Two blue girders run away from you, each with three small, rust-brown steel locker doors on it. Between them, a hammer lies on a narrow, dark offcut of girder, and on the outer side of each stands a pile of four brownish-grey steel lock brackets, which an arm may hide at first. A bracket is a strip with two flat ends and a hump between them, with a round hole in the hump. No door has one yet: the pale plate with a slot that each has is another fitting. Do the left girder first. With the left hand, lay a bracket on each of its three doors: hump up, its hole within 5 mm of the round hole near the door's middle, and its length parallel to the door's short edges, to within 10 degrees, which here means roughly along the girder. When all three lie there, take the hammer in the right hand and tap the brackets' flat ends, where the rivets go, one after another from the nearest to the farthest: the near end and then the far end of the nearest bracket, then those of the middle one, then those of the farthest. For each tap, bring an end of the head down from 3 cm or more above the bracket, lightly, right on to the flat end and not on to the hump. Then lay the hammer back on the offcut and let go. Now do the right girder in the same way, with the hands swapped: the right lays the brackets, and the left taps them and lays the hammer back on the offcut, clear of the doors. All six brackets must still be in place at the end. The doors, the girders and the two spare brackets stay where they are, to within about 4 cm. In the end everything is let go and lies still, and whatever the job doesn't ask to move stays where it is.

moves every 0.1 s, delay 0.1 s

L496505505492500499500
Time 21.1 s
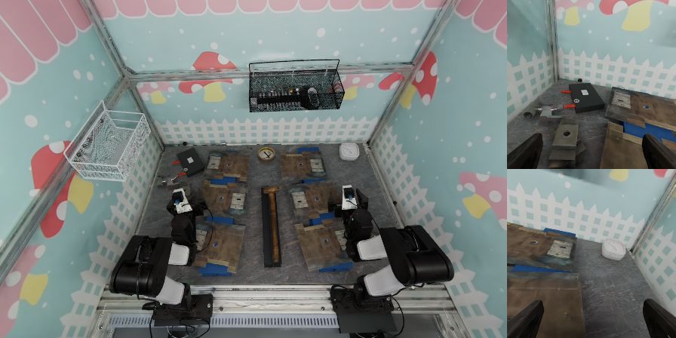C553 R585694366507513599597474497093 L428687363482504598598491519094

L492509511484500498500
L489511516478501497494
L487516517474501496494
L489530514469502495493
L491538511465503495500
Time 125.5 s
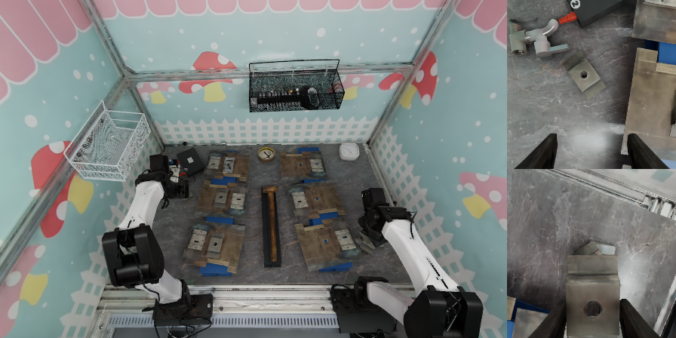C553 R604699323538591519540502408047 L418693366498591541600500504066

R480503495498471499500
R480503496498471500500
R479502498499471500500
R479502500500471500500
R478502500500471500500
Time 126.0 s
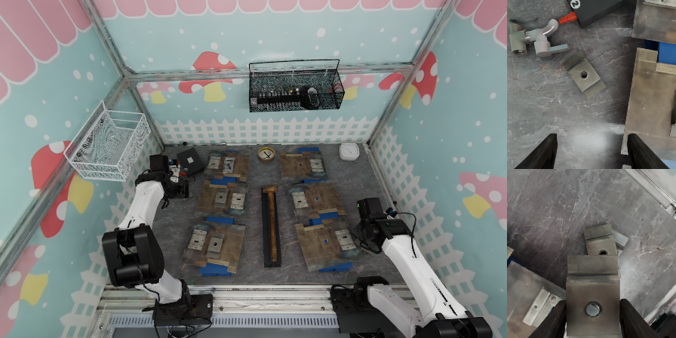C553 R597701319530591528569499428047 L418693366498591541600500504066

R478502501501471500500
R478501502501471500500
R477501502501470500500
R477501502502470501500
R476501502502470501500
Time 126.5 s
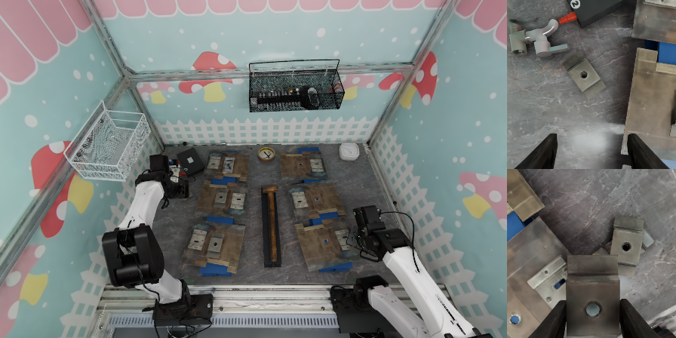C553 R589702318519592535590498456047 L418693366498591541600500504066

R476501502502471501500
R475501502502470501500
R482500504502478501500
R483499504502480501500
R483498504503481501500
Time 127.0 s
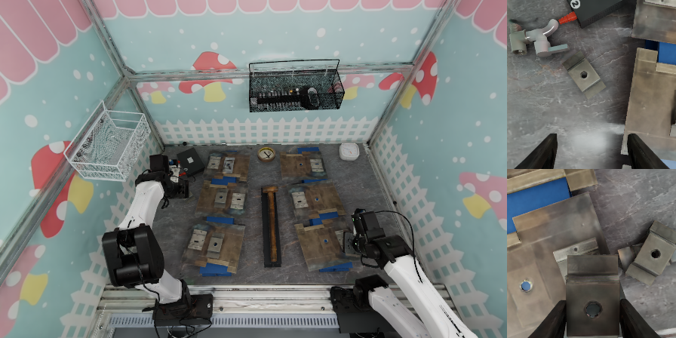C553 R583703317506592539599499487047 L418693366498591541600500504066

R482499504503481502500
R486498504503486502500
R487498504503487502500
R487497505503487502500
R485498504503486502500
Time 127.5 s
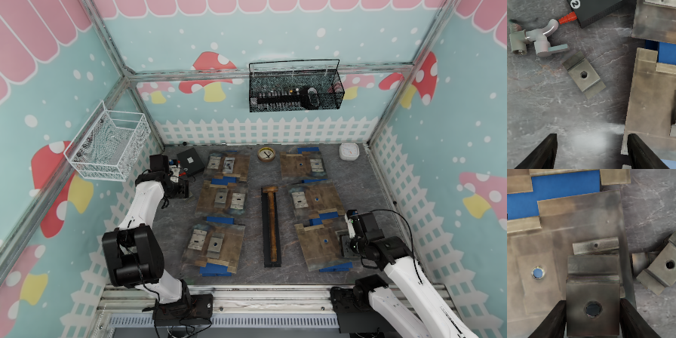C553 R579704316499592539600499505047 L418693366498591541600500504066

R485498504503485502500
R487498504503488502500
R490497505503492502500
R492496505503495502500
R493496505503497502500
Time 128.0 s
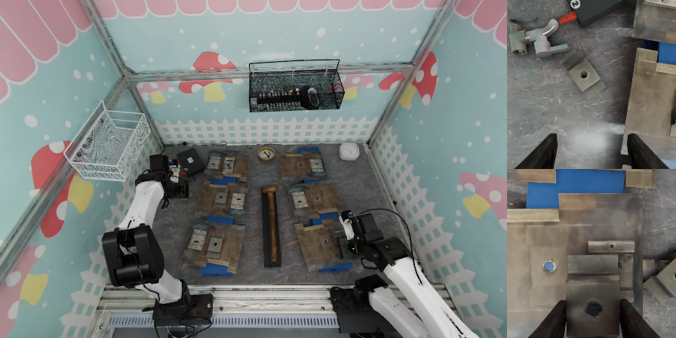C553 R577705316495592538598498517047 L418693366498591541600500504066

R494496505503498503500
R494496506503498503500
R496496505503499502500
R497497504
R499498503
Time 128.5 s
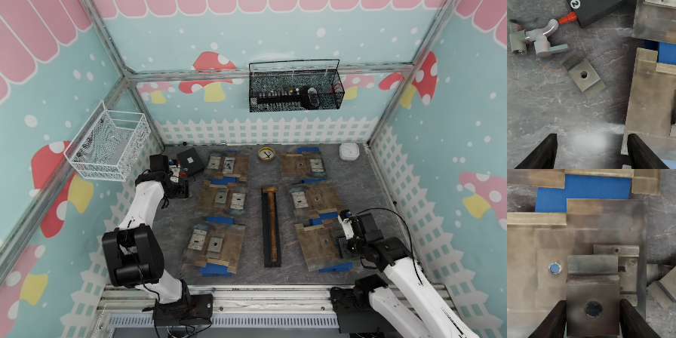C553 R576704316493591540598500520047 L418693366498591541600500504066

R499499502
hold
hold
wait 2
R488502504
R479504507
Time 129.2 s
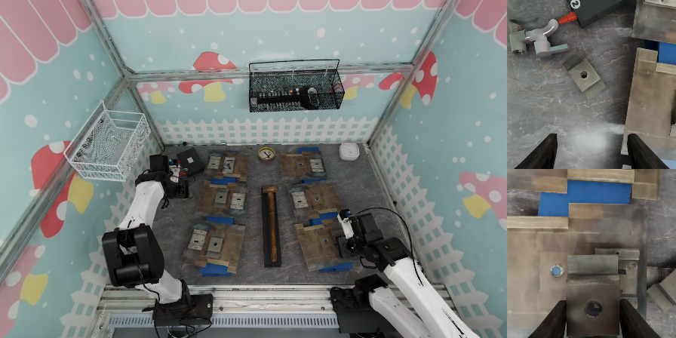C553 R575704317492591541598500520047 L418693366498591541600500504067

R474504510
R483502512502505500500
R489500514504507500500
R492500514504507500500
R493501513504506500500
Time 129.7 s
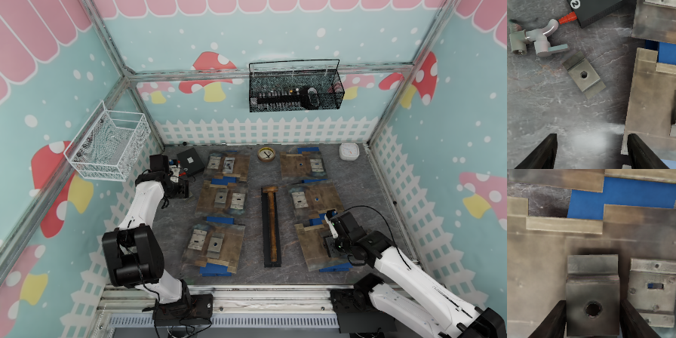C553 R565707318490592537597501524047 L418693366498591541600500504067

R494502511503505499500
R496501509503504499500
R498503507503504499500
R500505506503504499500
R502508505502503498500
